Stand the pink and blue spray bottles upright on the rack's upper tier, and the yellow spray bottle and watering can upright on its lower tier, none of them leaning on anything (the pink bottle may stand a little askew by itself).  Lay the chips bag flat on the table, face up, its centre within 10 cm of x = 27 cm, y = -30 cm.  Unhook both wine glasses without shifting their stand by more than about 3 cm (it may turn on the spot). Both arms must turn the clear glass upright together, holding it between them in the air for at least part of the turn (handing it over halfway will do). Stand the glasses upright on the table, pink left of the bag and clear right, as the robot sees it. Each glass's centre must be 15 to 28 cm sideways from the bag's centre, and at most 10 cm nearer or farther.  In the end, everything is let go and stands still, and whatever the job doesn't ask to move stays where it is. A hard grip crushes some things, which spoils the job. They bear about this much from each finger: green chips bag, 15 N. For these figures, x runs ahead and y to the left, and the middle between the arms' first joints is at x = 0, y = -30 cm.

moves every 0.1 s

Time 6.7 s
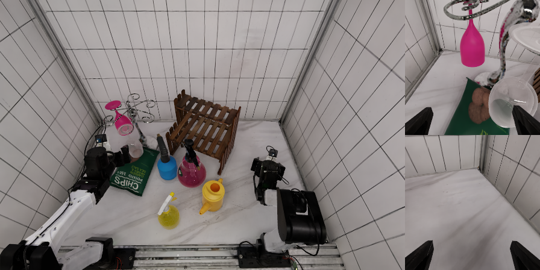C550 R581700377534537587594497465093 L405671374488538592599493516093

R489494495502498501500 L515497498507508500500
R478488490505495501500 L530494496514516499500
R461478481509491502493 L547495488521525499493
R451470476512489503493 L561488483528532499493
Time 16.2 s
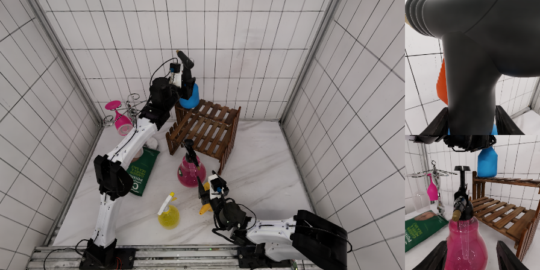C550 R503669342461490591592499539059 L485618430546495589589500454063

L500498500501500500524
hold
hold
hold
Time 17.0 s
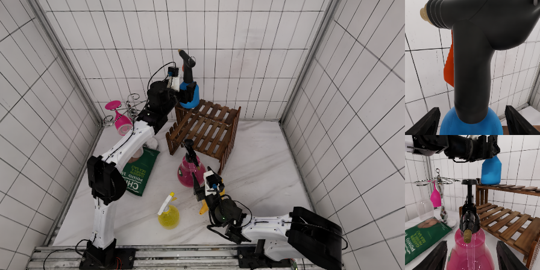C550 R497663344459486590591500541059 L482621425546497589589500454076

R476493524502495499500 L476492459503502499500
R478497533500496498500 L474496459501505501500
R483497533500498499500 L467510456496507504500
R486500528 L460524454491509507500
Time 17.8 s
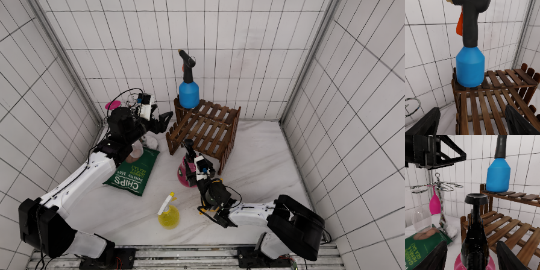C550 R490659356458485589591499542059 L460631388555513582583500444076

R500507503499500499460 L478566439485504510500
R500507503499500500460 L479567439486504510500
R500507503499500500466 L480567441486504510500
R500506503499500500485 L481565442486504510500
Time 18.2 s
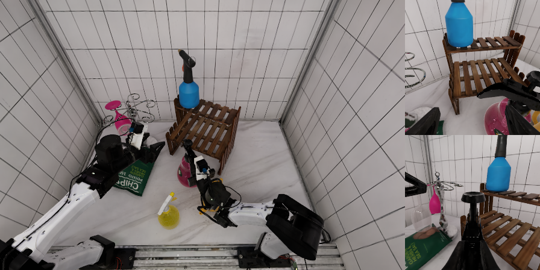C550 R490660356458485589591499542019 L453648366557527577580499441076

R500505502499500500486 L485558450488504509500
R500505502499500499487 L488553456489504508500
R499505501499500499487 L495542461490505507500
R499504501 L499534463491507506500
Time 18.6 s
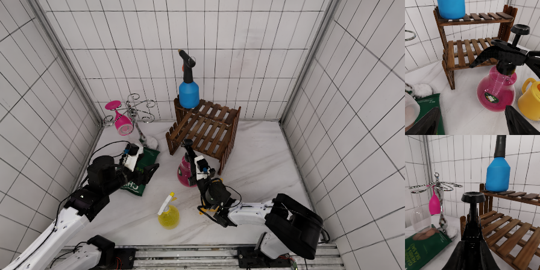C550 R490660357458484589591500542019 L448659352558534574579499439076

R498498501495501496490 L504532453491511505495
R497492502492502494490 L504536443490513506495
R500469499489507496490 L504540433490516506493
R503450496489513499490 L504542430489516507500
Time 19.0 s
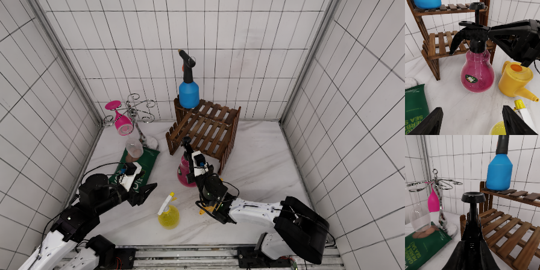C550 R489658358459491591591499541019 L450663334567536565571498429069

R511429495492518498490 L504542440491515507495
R519414495496520498490 L505542451492513507500
R531410503500521496490 L505541470494509507500
R538412509502520494490 L507538481496506506500
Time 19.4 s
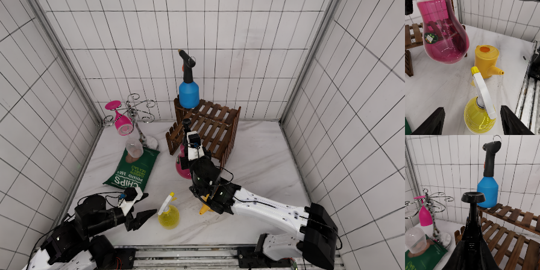C550 R489634358472497596596500528019 L453671315578538549554498416065

R540418517503516493490 L504528493497502505500
R540422523503512493490 L502517498497500503500
R536428530503506494490 L499507503498498502500
R527432533503499495490 L499506504498497502500
